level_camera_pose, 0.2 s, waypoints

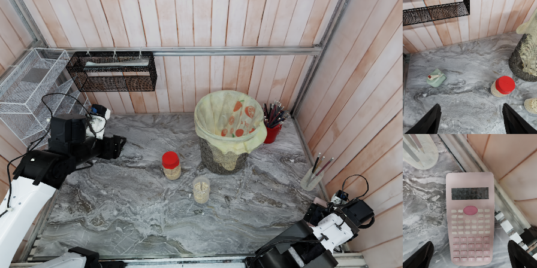R 438 824 271, 27 88 39, 82 -1 -57, 93. L -287 551 440, 19 59 78, 97 1 -24, 75. Camera 885, 0 77 64, 100 1 0
R610706318527588539582499443093 L428638360519559578597501476075

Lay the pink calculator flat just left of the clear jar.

R610706319527587541583501444093
